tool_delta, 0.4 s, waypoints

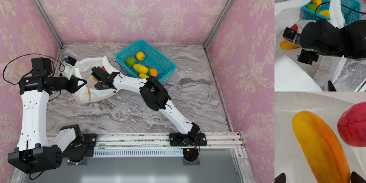R -207 832 519, -32 80 50, 72 -14 68, 88. L -257 613 390, 54 67 51, 81 -25 -53, 20. Camera 872, 1 88 48, 100 -1 0

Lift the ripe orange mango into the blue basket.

R513498488501504501501 L500500500500500500491
